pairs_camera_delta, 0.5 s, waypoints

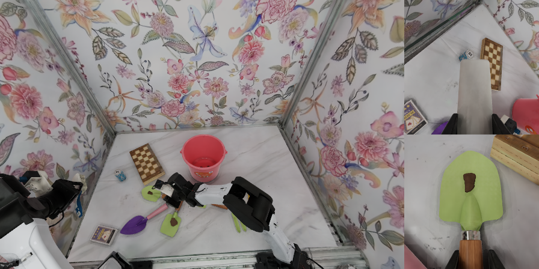R -172 305 827, -67 33 66, 29 -71 64, 29. L -428 184 568, -8 -4 100, 63 -78 2, 33. Camera 822, -3 -68 -73

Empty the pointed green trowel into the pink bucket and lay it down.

R: position x=-3 y=+2 z=+2 rotation rx=-0.5 ry=-0.1 rz=-0.1 grip=-9 | L: position x=+0 y=+0 z=+0 grip=-33
